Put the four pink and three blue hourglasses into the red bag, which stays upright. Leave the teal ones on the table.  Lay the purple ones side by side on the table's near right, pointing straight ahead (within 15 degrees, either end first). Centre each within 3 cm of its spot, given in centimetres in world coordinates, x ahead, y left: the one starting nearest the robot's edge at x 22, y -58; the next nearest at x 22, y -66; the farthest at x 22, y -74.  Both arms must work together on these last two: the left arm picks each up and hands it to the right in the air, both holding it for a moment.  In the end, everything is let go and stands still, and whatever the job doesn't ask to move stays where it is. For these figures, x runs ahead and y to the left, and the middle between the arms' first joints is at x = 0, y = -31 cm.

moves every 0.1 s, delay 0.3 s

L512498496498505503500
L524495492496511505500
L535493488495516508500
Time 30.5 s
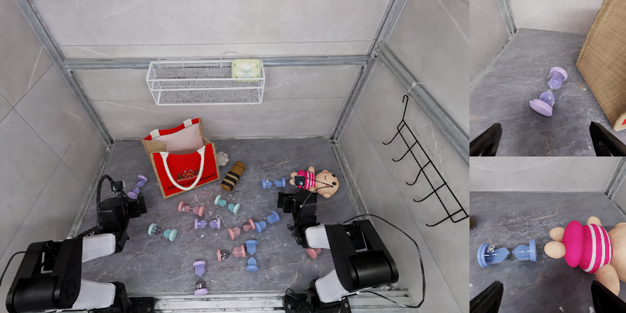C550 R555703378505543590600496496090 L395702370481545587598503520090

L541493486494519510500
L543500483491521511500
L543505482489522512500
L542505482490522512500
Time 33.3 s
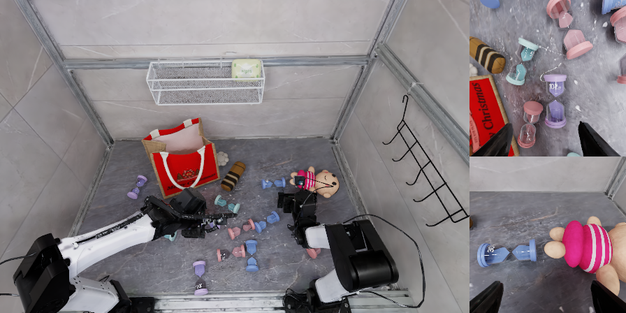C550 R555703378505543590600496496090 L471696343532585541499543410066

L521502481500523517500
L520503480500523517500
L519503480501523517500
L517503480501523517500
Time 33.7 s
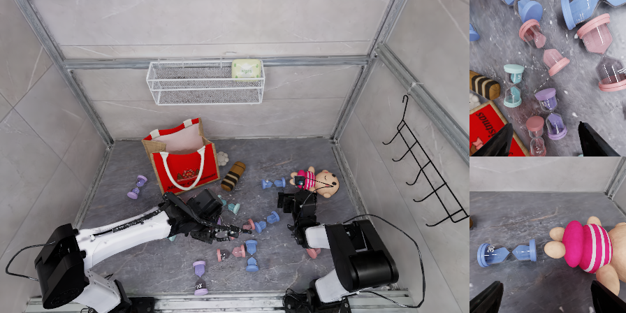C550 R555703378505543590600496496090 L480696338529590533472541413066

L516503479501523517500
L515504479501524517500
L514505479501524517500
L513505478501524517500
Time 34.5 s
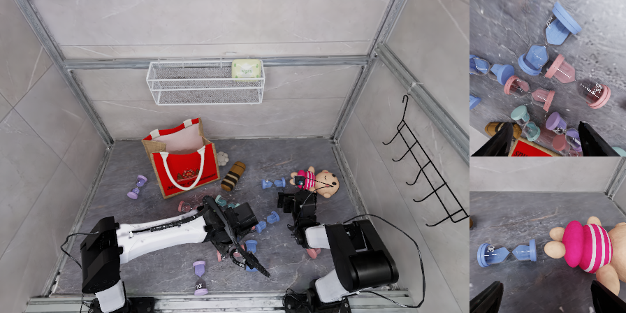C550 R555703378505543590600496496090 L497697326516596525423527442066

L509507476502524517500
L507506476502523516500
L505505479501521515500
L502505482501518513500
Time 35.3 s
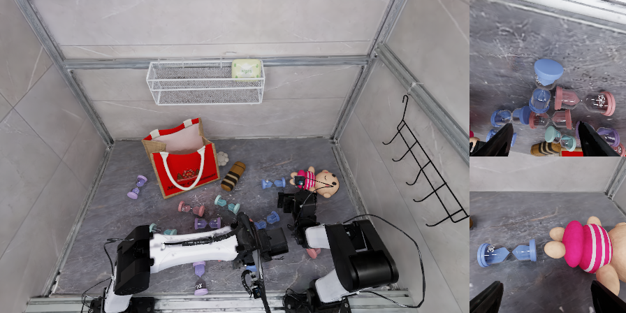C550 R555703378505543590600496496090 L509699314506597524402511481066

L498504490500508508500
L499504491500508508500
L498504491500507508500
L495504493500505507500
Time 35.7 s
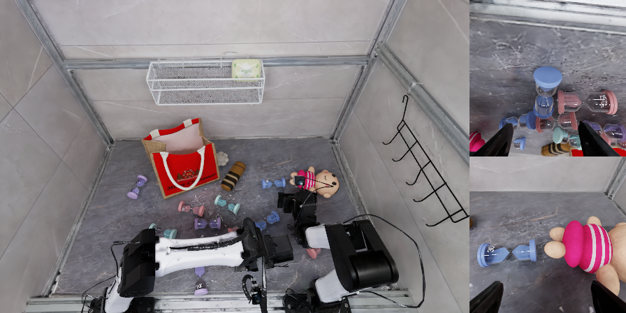C550 R555703378505543590600496496090 L511700311503597524400505493066

L494503495500503506500
L493503497500502506500
L493503497500501505500
L494503497500501505500
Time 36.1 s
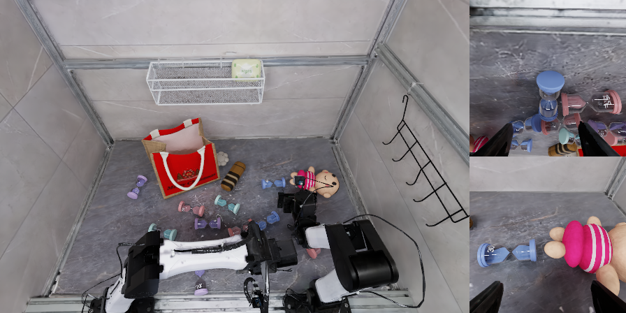C550 R555703378505543590600496496090 L512701309502597525400503498066

L494503497499501505500
L495502497499501504500
L496501498500501503500
L497500498
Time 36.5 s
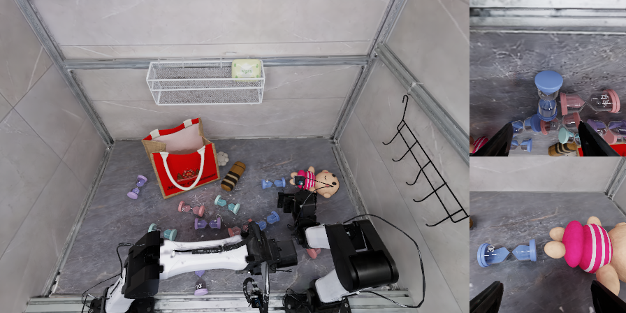C550 R555703378505543590600496496090 L512701309501597525400501499066

hold
hold
hold
hold
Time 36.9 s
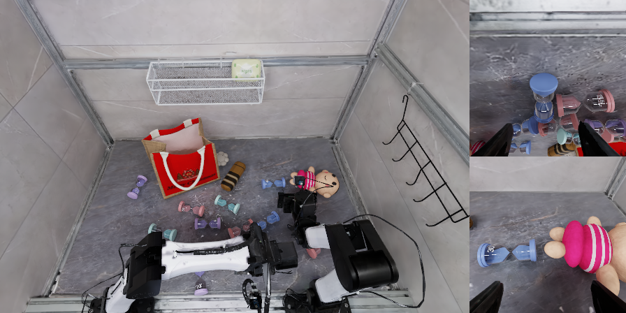C550 R555703378505543590600496496090 L511701309498597525400498500066

R498501498495504504500 L502512500502499499500
R496502496489507508500 L503523499504499499500
R497500495485512511500 L502534500505499500500
R495498494484514513500 L502538502506499500500
R497505489481515513500 L504535505505498498500
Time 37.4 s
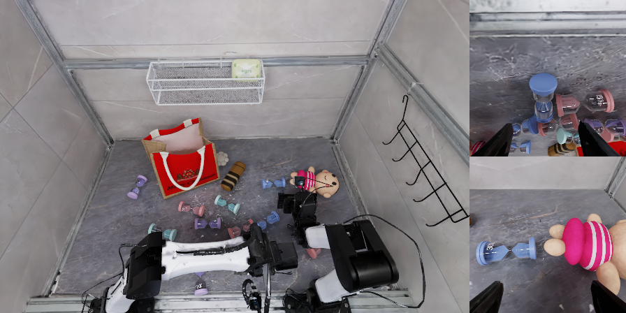C550 R555704377506546589600497495090 L511702308498597526400498500066

R498511483478516513500 L505530507503498497500
R498511481477516512476 L505524507502498496500
R497507480478516512476 L505521507501498497500
R496504480479517511487 L503520506501498498500
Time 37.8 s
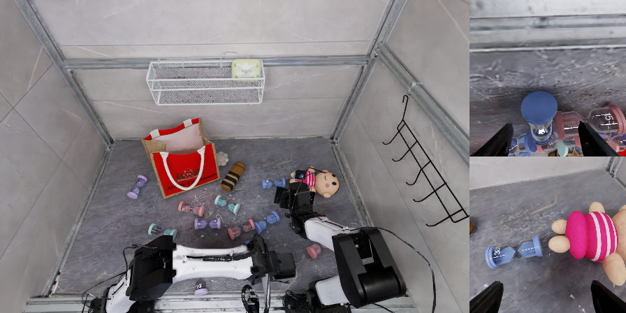C550 R553702377508558581599508485090 L510713308496595530400495501066

R496503479478517511500 L501519505
R494503478478518511500 L499515505
R494506477477518510500 L498510505
R492509474476517510500 L499506504
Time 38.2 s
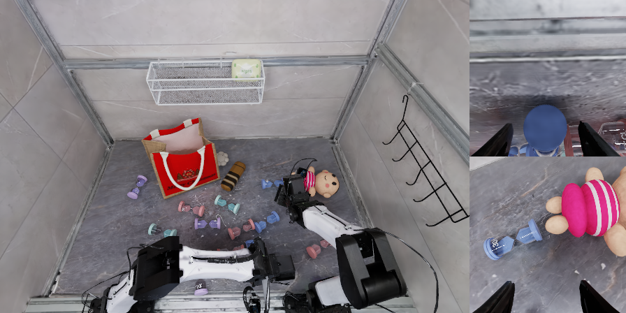C550 R551703374510574567594515469067 L511718309498595531400497501066

R490509473476517510500 L498505504
R489506473476517510500 L497505504500498500491
R487504474476517510500 L496505504500498500491
R487503474476518509500 L497505504500499500460
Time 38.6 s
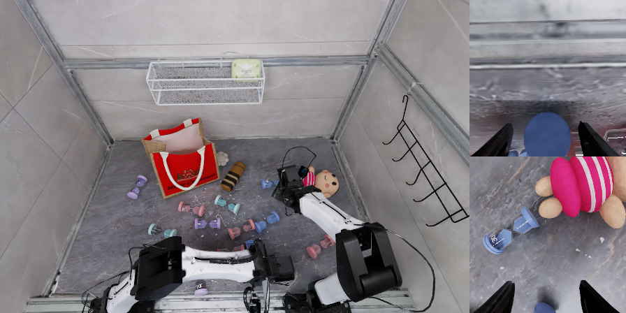C550 R548702371511585551586518452067 L512720309498595531400498501066

R486503473476518509500 L497503503500499500460
R486502471476518508500 L500501502500499499460
R486500470476517508500 L499501501500499500460
R485498471476517508500 L499486501500499500460
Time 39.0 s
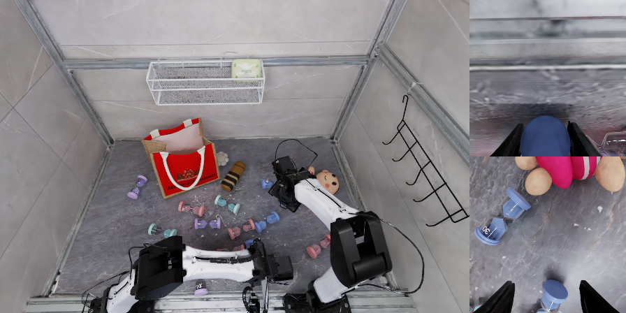C550 R544702367508594532575515436067 L511721310498595531400497500043

R485497471475517507500 L499471501
R490498475480513505500 L500470501
R495500477485508502500 L501458504500496496490
R499500480490504500500 L499449506499493494490
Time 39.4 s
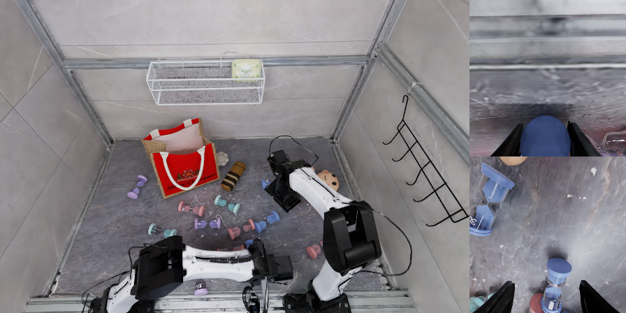C550 R539701364503599514563509423067 L511721310497595531400497500043

R500500486493502499500 L499448507499492493490
R500500489494501499500 L498444512498487489490
R500500490495501499500 L495445514498483486490
R500499493496501499500 L492449517497479485490
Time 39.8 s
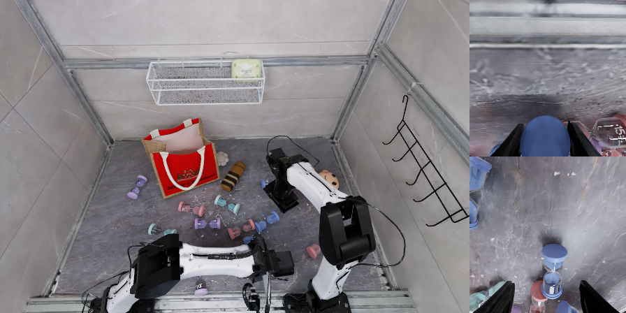C550 R537701360499600504556503417067 L510715312495595531400496496043

R500500496497500499500 L492450518497477484490
L492453518496477483490
L493455517496477482490
L493455517497477482490
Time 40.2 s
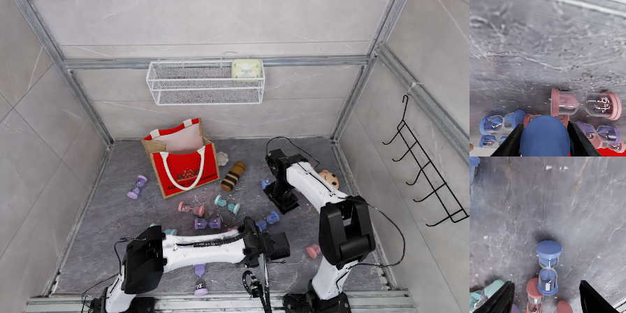C550 R537700358500600500555500417067 L507705318499596529402505479043

L492456517497477482490
L491459517497477482490
L490460517497477482490
L489460517497477481490
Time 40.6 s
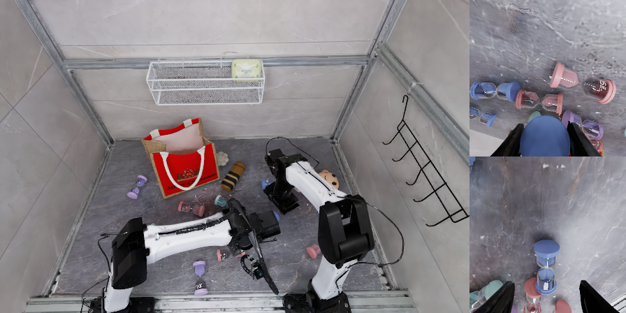C550 R537700357500600498555499417067 L503696325504596527412516456043

L490461517498477481490
L491460518499477480490
L492460519499477480490
L492459520500477479490
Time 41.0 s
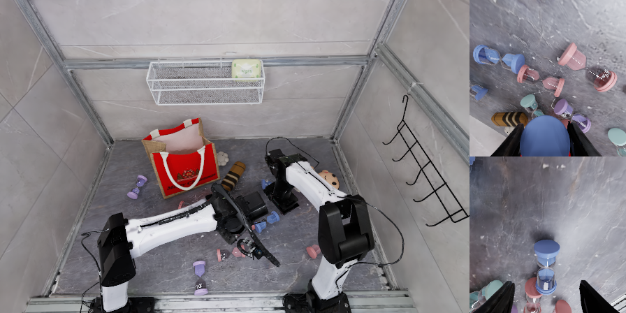C550 R537700357500600498555499417067 L498689332510596526428525435043

L492459521500477479490
L492458521501477478490
L492457521502477478490
L492456521502478478490
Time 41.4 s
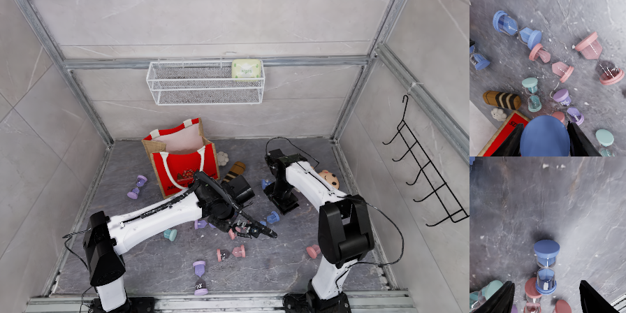C550 R537700357500600498555498417067 L493682340515595528450532420043

L492456522503478478490
L491455523504478477490
L491453524505478477490
L491451524505478476490
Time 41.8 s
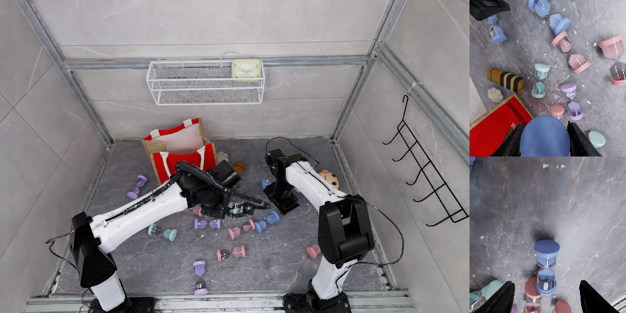C550 R537700357500600498555498417067 L487675347520592533476537410043

L491451524505478476490
L491450525506478476490
L491447526507478476490
L491444526508478475490
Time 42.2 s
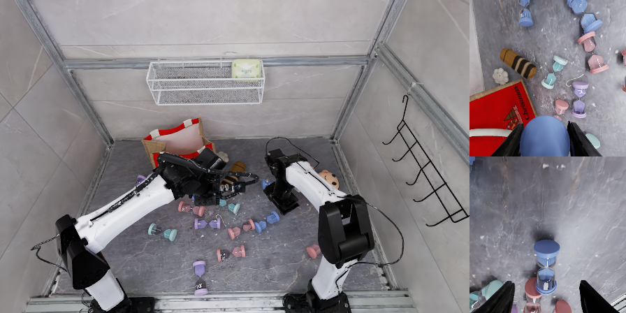C550 R537700357500600498555498417067 L481668355524589539503540408043

L491441527509478474490
L490440526510478474490
L490440526510478474490
L490441526510478475490
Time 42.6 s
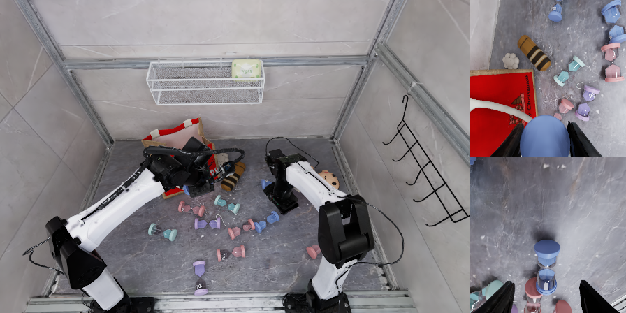C550 R537700357500600499555499417067 L476664361525586545527538412043

L489441527510478475490
L487442527511478475490
L486445527511478475490
L486447526510478475490
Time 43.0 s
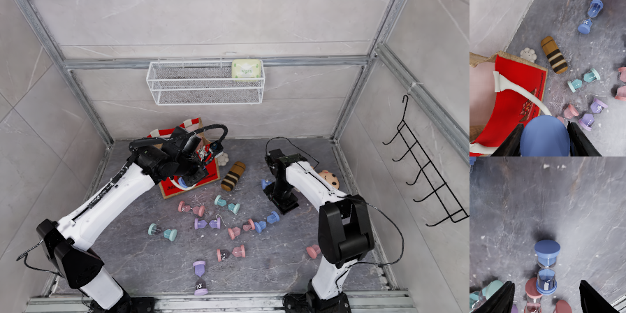C550 R537700358500600499555499417067 L469656370526580554556533424043

L486446526510478475490
L486446527511478475490
L486450528511478476490
L485456529509478477490
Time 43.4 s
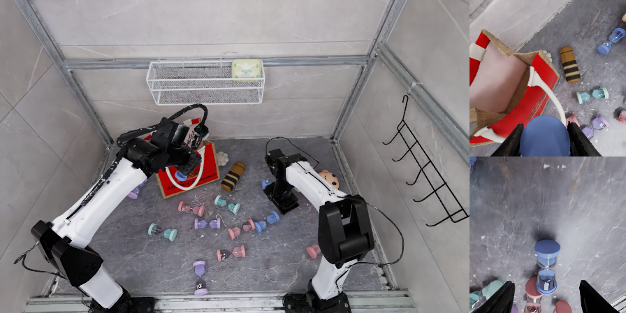C550 R537700358500600499555499417067 L464651377525576560574525438043

L484459531509478477490
L484462532509478477490
L483465532509478478490
L484466531510479479490
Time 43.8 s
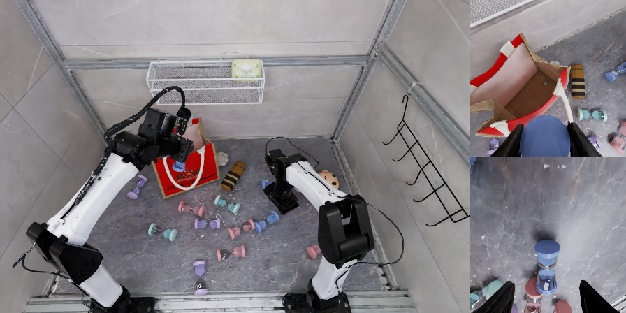C550 R537700358500600499555499417067 L456643385522570568591510460043

L486466529510480481490
L489467526510483484490
L495467519511488488490
L496469516511490490490
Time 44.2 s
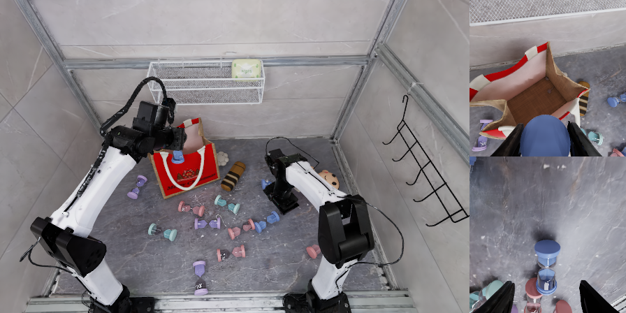C550 R537700358500600499555499417067 L449642393517567573598495482043

L496471515510492491490
L495472516510492492490
L495472517510492492490
L496472515511493493490
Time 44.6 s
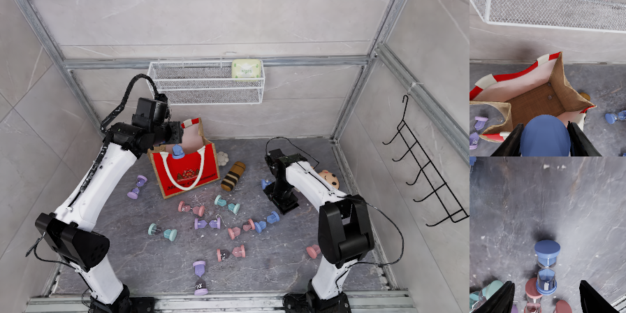C550 R537700358500600499555499417067 L447641397513565575599488494043

L496471514511493493490
L496471514511493493490
L497471513511495494490
L499471511511496495490
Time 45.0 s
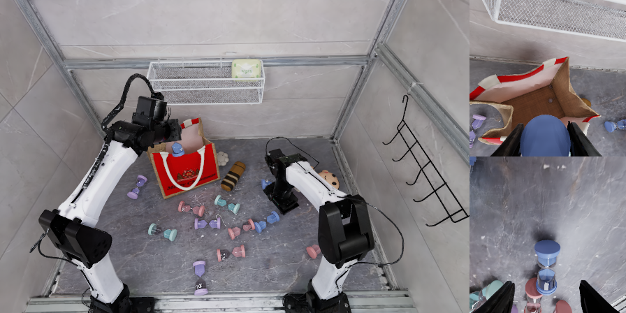C550 R537700358500600499555499417067 L445642400510565575599483502043

L501470509511498496490
L502469508511498496490
L502470508511499496490
L502470508511499496490
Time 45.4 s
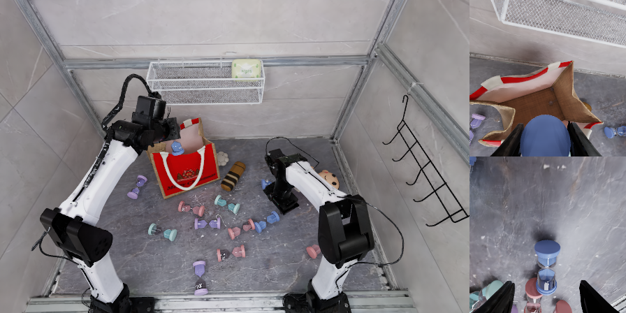C550 R537700358500600499555499417067 L443642401508565576598481506043

L502474506509499497490
L501480504507499498490
L501488501504500499490
L501496499
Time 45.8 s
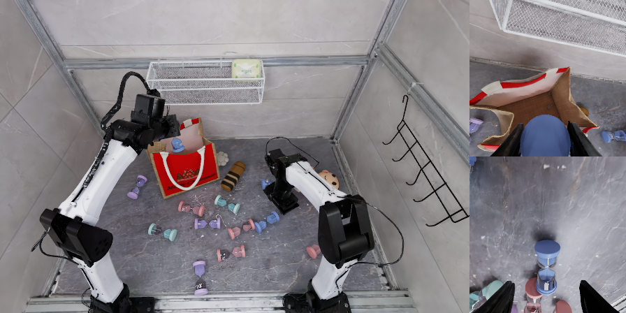C550 R537700358500600499555499417067 L443639402508562578598480506043

L501499498
L501500498
L501500498
L501500498
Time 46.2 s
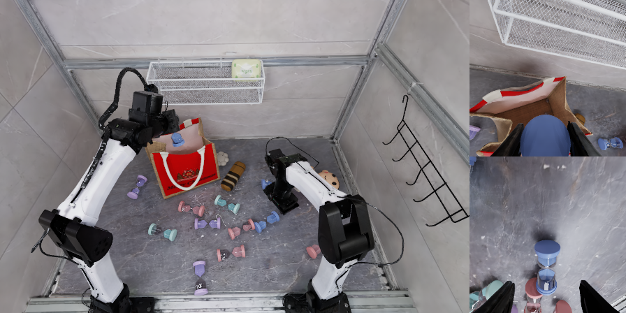C550 R537700358500600499555499417067 L443635404509557582597478505043

L500500498
L500500498
hold
L500500498
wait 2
R499513499 L503498510501498501490
R498525498500501500500 L505496521502496502490
R498537497 L507500534503494503490
R498543496 L510514541500493505490
R498539499 L511535536495493507490
R498534501502503501500 L510546530492494507490
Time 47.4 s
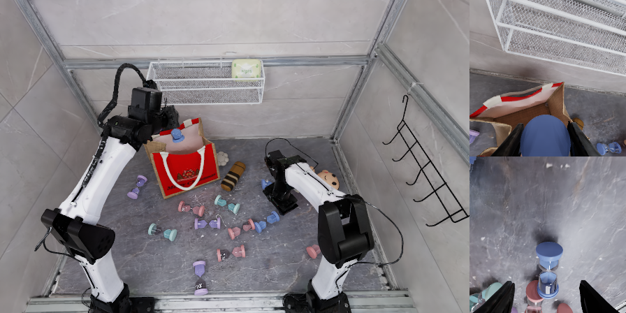C550 R537704358500600499556499417067 L443630407507553585597477506043

R498527502502503501500 L507553517488495507490
R499524502502503501500 L504551510487497506490
R499521501 L504550506487497505490
R500520498 L504551504487498505490
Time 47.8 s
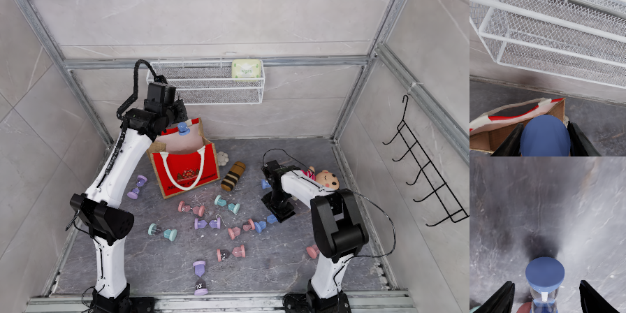C550 R537714356501600498556497417067 L446635417502553585598481510043

R500514497 L505552504487498505490
R500510497 L506554503486499505490
R501506496 L506554503486499505490
R501506495 L505551502487499504490
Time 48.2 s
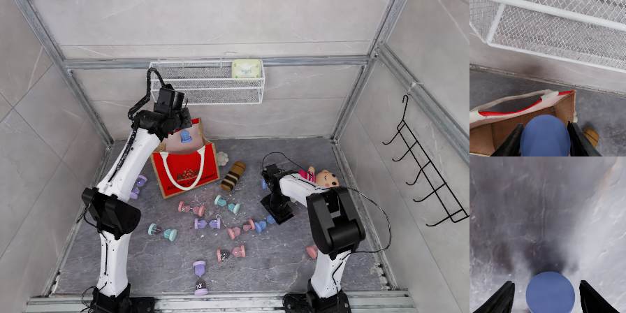C550 R536721358500600500555500417067 L447648420498562578598487514043

R501505494498502499490 L505545501489499504490
R502505493497502499490 L505540500490499503490
R501505493498502499460 L505538500490499503490
R502504495498501500460 L505538500490499503490
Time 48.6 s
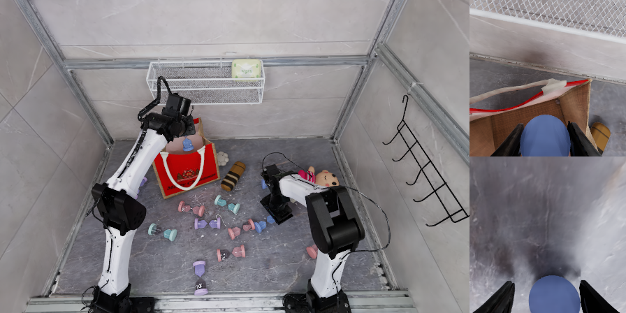C550 R536721358500600501555501417065 L448660421495570571598491515043

R501502497499501500460 L505531500492499503490
R501502497499500500460 L504524498493500502490
R501487497499500500460 L503518498495500502490
R501472497 L503516498496500501490
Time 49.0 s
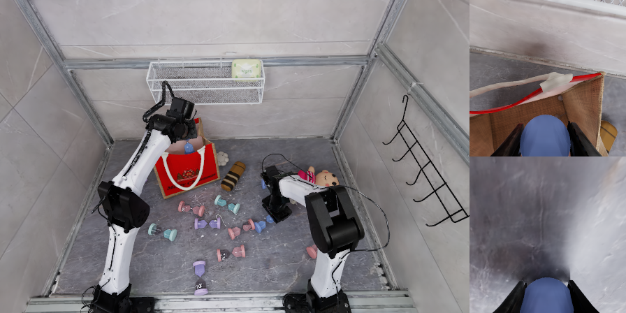C550 R536722358500600500554500416042 L449666421494574567598493516043

R501471497 L503517499496500501490
R497458504503498500490 L503517499496500502490
R493448511507495501490 L503516499496500502490
R492445513509494501490 L502515499496500501490
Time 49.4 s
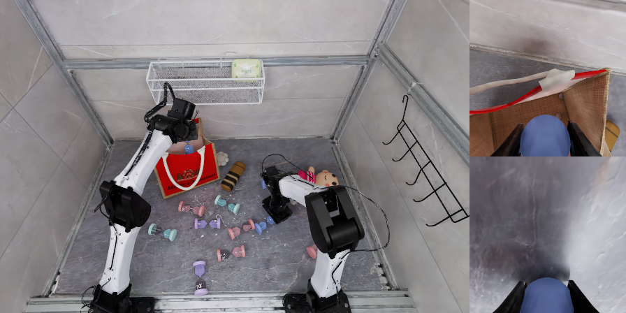C550 R537721356501600497554497416042 L449667421493575566598494516043

R488445517512490501490 L501510499497499501514
R485448518515486500490 L499502499499499500513
R487457516513486499490 L499496500501499500512
R484455520516484499490 L497480499505500499500
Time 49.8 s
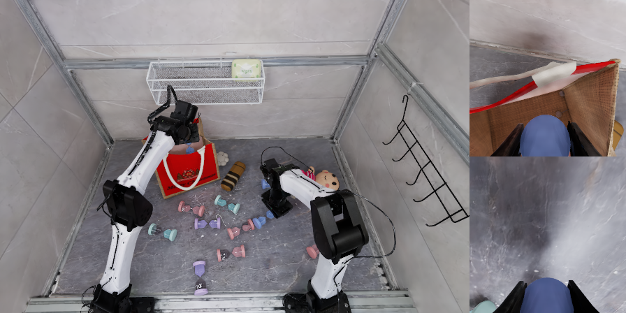C550 R535711358501600501556500417042 L450672421493577563599496516043

R482452524519482499490 L496465498509500498500
R478446528522480499490 L494446497514500497500
R475442530525478500490 L492426496519500495500
R474441532526478500490 L491413496522500494500
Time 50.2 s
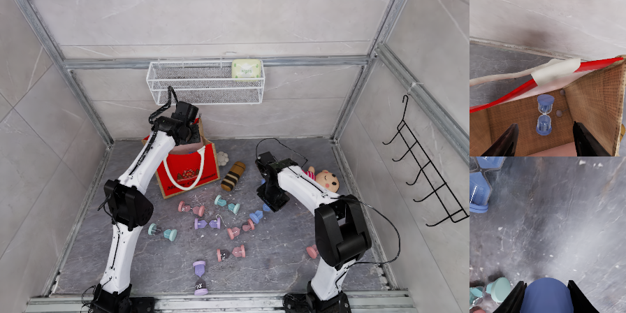C550 R530702362501599511566507425042 L450672421493578563598496517055

R473441532527479500490 L490413495522500495500
R472440533527480500490 L487438485511504499500
R471439533528480500490 L484460476501507502500
R478446528524485501490 L486476476497507503500
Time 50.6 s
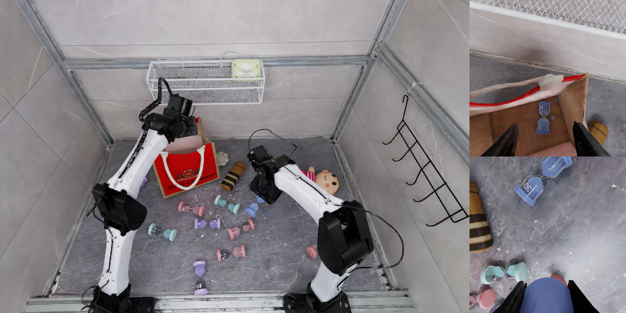C550 R524693366500597524578516439042 L449659420495570571598490516055

R478444527524485501490 L484489469492509504500
R476440528525485502490 L482497464490510505500
R477443526523487503490 L484499467491509504500
R474440527525486503490 L485501465491510503500
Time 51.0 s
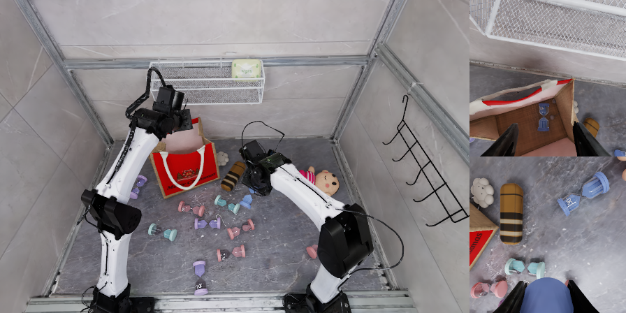C550 R516684372495592540588523458042 L448646416499566575599489511055

R473438527526485503490 L486504465491510503500
R476441525524487503490 L487505470491509503500
R474438526525486503490 L486505467492510503500
R473436527526486503490 L485507463491510502500
